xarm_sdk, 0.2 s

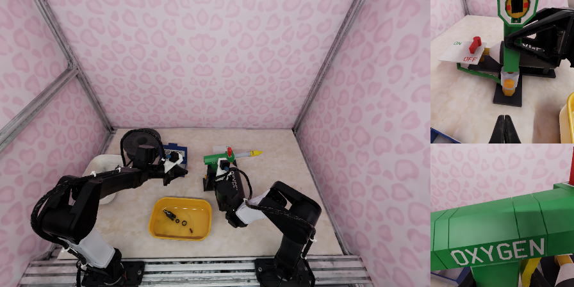R 361 -56 154, 98 21 -7, 19 -96 -21, 45. L 347 74 131, 21 -90 -38, -97 -22 0, 2. Camera -105 -28 828, 66 -4 -75, -2 -100 3
right.set_servo_cartesian([360.9, -56.0, 153.9, -107.7, -77.3, -60.7])
right.set_gripper_position(410)
left.set_servo_cartesian([346.7, 73.8, 130.7, -179.9, -67.6, -77.1])
left.set_gripper_position(20)

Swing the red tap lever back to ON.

right.set_servo_cartesian([360.7, -56.3, 152.5, -111.5, -77.7, -56.8])
right.set_gripper_position(0)
left.set_gripper_position(7)
